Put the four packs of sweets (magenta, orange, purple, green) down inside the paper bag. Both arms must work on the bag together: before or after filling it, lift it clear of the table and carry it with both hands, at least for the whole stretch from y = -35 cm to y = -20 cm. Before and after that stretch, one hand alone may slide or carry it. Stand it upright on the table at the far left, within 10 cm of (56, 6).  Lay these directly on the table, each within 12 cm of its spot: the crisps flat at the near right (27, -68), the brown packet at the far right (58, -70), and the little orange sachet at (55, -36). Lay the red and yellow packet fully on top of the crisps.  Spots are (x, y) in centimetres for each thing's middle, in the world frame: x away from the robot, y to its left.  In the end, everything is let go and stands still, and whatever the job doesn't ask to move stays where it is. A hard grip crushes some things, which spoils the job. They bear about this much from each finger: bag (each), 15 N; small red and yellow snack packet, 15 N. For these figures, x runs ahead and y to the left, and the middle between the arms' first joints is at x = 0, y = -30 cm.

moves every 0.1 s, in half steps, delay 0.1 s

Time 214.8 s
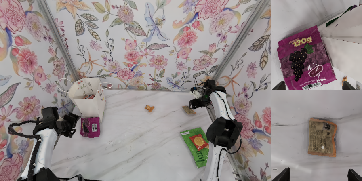C546 R607682383491596527595501531080 L410673344516580558526440576079

L504544501490480469500
L504550499488480470500
L505548495487484472500
L508542497490488475500
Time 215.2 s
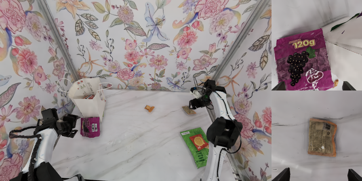C546 R607682383490596527595501531080 L409676346518579559513439578079

L508538499490490477500
L510538498490490477500
L510542498488490478500
L509540496488492480500
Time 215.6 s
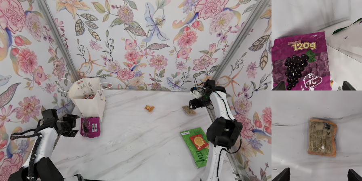C546 R607682383490596527595501531080 L408678347521578560505438579079

L511536494489494484500
L512532490489496486500
L512528488490498488500
L514528485490500490500
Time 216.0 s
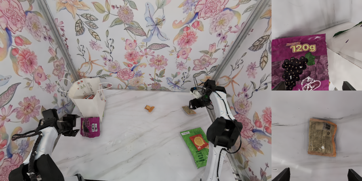C546 R607682383490596527595501531080 L408679348521577560501438579079

L514530485490500490500
L513530483490500490500
L512526486490500492500
L506516491493500495500
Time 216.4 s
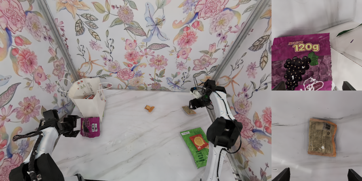C546 R607682383490596527595501531080 L409681347524578558499441580079

L503506493
L503504493
L503502495
L501502496
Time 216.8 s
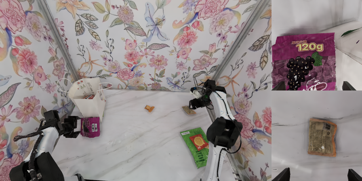C546 R607682383490596527595501531080 L409682347524579557499442581079

hold
hold
hold
hold
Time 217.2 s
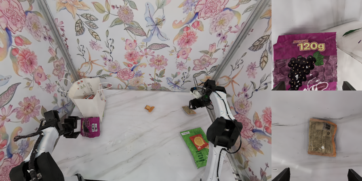C546 R607682383490596527595501531080 L410682346525579556498442582079

L499528506499500496496
L500556512499500492500
L500552512499500494500
L499548518501500496500
L497532527508500499500
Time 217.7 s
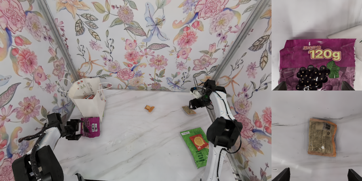C546 R607682383490596527595501531080 L410692346528580552496447584076

L497530531508500499500
L505530528
L509524529
L510524523
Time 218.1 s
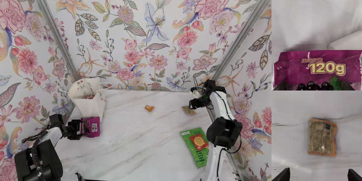C546 R607682383490596527595501531080 L410696349529579554495445583076

L509516519
L507512515
L507512515
L509516515
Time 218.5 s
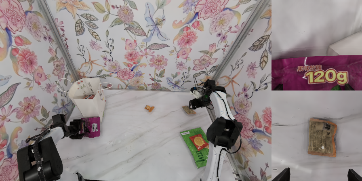C546 R607682383490596527595501531080 L411698351530578555495444583076

L509518515
L507518515
L504514511
L502512510
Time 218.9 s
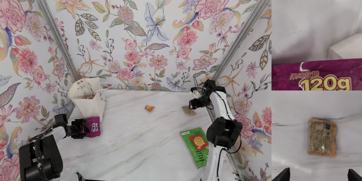C546 R607682383490596527595501531080 L413700352530578555495444582076

L501508506
L501508506
L501508504
L501508504
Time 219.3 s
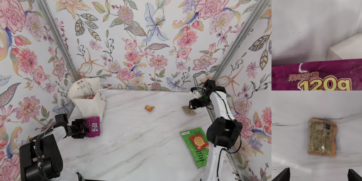C546 R607682383490596527595501531080 L413700353530578555494444582076

L501506504
L500506502
L500504500
hold
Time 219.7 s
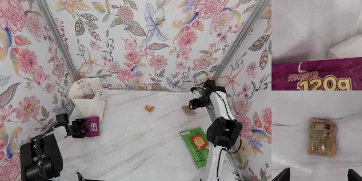C546 R607682383490596527595501531080 L413701353529578556495443582076

hold
L500502498498500500495
L500502498498500500495
L500502498500500500495
L500498498500500500495
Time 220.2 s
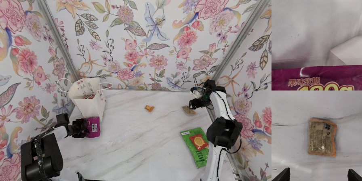C546 R607682383490596527595501531080 L413702353528579555495444583071

L500498498500500500495
L500496500500500500495
L500496500500500500495
L500496500502500500495
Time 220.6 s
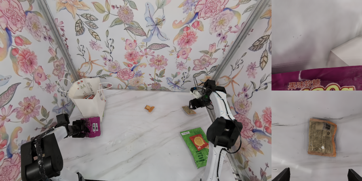C546 R607682383490596527595501531080 L413702353528579555495444583064

L500496500502500500495
L500496500500500500495
L500496500500500500495
L500496500500500498495
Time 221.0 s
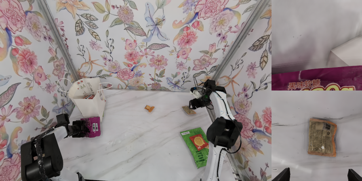C546 R607682383490596527595501531080 L413702353528579555495444583060

L500496500500500500495
L500496502500500500495
L500496502500500500508
L500496500
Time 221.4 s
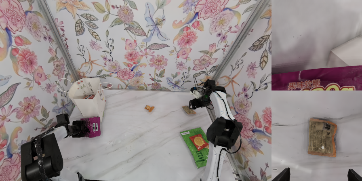C546 R607682383490596527595501531080 L413702353528579555495444583058

L500496502
L500496502
L498496502
L498496502
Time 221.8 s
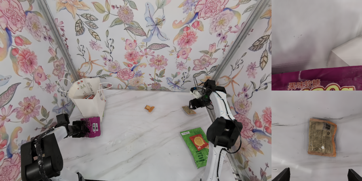C546 R607682383490596527595501531080 L413702353528579554495445583058

L498496502
L499496504
L499496504
L499496504
L499496504
L499496504
L499496504
L499496504
L497488492496508511500
L495482481487514521500
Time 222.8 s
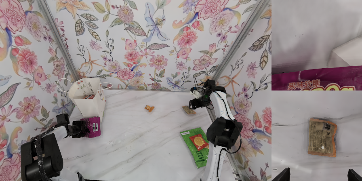C546 R607682383490596527595501531080 L413702352528580553495446584058

L495476472483520529500
L494476468480524534500
L497484462476526537500
L497492458472524537500
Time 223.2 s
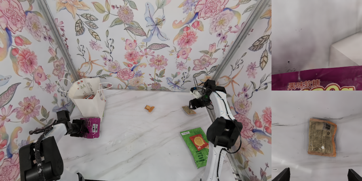C546 R607682383490596527595501531080 L412697350520588544511453588058

L496496456470524538500
L494496456472524537500
L493494459472524539500
L491494461472524539500
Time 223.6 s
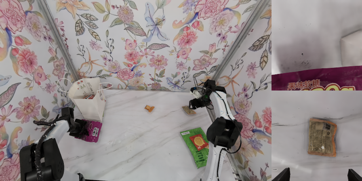C546 R607682383490596527595501531080 L413697344509595530528469591058

L490492465474524537500
L488494468478520534500
L487496470479516530500
L488496470481516528500
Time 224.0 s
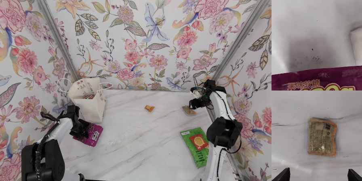C546 R607682383490596527595501531080 L414696340497598519542484590058

L487492474481516528500
L490492475481516530500
L489494482486512523500
L487498486491508516500
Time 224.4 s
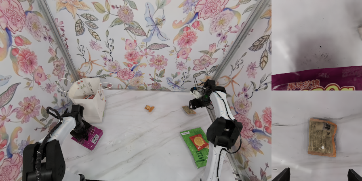C546 R607682383490596527595501531080 L414695338487598512550496587058

L486500490494504509500
L488500492495502507500
L491500494495502505500
L491500495497502505500
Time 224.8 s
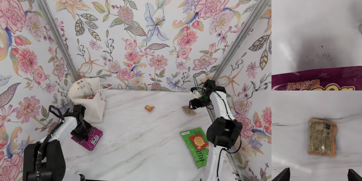C546 R607682383490596527595501531080 L414695337484598511551498586058

L493500497
L494500499
L496500499
hold
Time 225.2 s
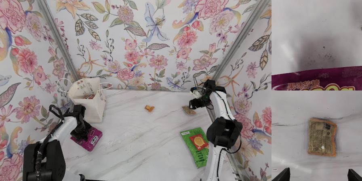C546 R607682383490596527595501531080 L413695337483598511552500586058

hold
hold
L499484496
L501468492
L503436481507510503500
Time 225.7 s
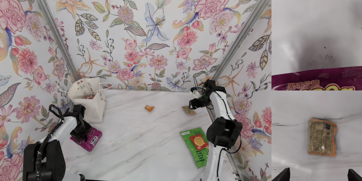C546 R607682383490596527595501530080 L413693337483598510552500586058

L507410470513520506500
L508384466520530509500
L511372470522536512500
L511368480525540514500
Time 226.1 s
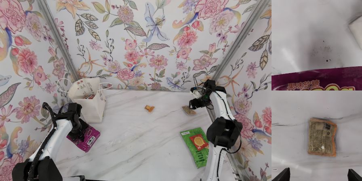C546 R607682383490596527595501530080 L413676333481595523560493580058

L512368486525542516500
L513370496525544516500
L513368506525546516500
L516370522525546516500
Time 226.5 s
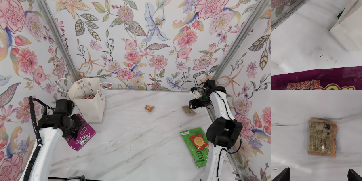C546 R607682383490596527595501530080 L413653332478588542575487565058

L518370533527546515500
L519376551529546515500
L520384566529548515500
L519392586529548515500
